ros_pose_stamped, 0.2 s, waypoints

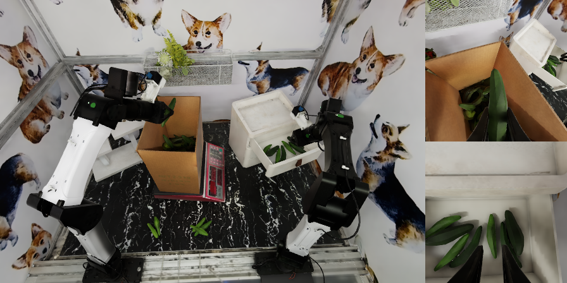R 403 -406 241, 53 16 -83, 32 -95 3, 27. L 396 89 411, 60 -52 -61, -52 -83 20, 22. Camera -122 -47 854, 65 -2 -76, -4 -100 -1
right_pose: {position: {x: 0.4026, y: -0.4063, z: 0.2415}, orientation: {x: -0.943, y: -0.160, z: -0.289, w: 0.035}}
right_gripper: {position: 0.0266}
left_pose: {position: {x: 0.3957, y: 0.0889, z: 0.4109}, orientation: {x: 0.872, y: -0.204, z: 0.394, w: 0.205}}
left_gripper: {position: 0.0216}

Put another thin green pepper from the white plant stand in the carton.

right_pose: {position: {x: 0.3986, y: -0.4049, z: 0.2366}, orientation: {x: -0.944, y: -0.165, z: -0.282, w: 0.047}}
right_gripper: {position: 0.0261}
left_pose: {position: {x: 0.3912, y: 0.0833, z: 0.4407}, orientation: {x: 0.847, y: -0.214, z: 0.433, w: 0.221}}
left_gripper: {position: 0.0179}
